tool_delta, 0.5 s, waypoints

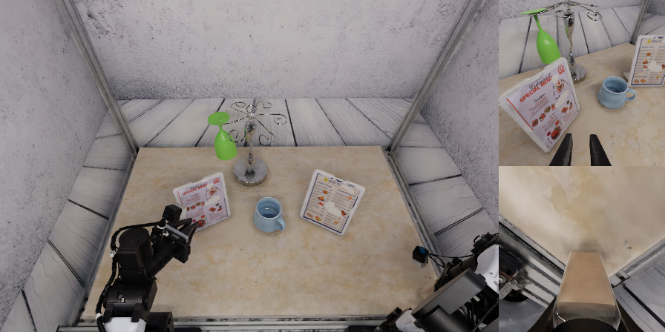R 536 800 246, -1 100 3, 71 -2 71, 43. L -153 661 368, 48 29 83, 87 -1 -49, 15. Camera 903, 0 75 66, 100 0 0

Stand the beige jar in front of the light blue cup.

R683425507500501530480 L500500500500500500499
